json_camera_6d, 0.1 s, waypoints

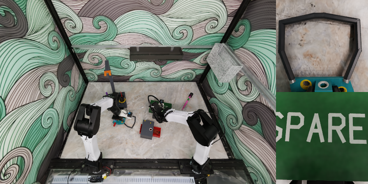R 168 178 961, 12 11 99, 98 15 -14, 52. L -116 210 936, 35 66 67, -27 75 -60, 26. Camera 879, 0 -64 -77
{"right": {"position": [0.168, 0.178, 0.961], "rotation": [0.163, -0.983, 0.088, 0.979, 0.150, -0.139], "gripper": 0.052}, "left": {"position": [-0.116, 0.210, 0.936], "rotation": [0.895, -0.028, -0.446, -0.273, 0.755, -0.596], "gripper": 0.026}}

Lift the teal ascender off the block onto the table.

{"right": {"position": [0.169, 0.176, 0.959], "rotation": [0.167, -0.983, 0.082, 0.978, 0.155, -0.137], "gripper": 0.053}, "left": {"position": [-0.116, 0.207, 0.935], "rotation": [0.896, -0.033, -0.442, -0.266, 0.758, -0.595], "gripper": 0.025}}
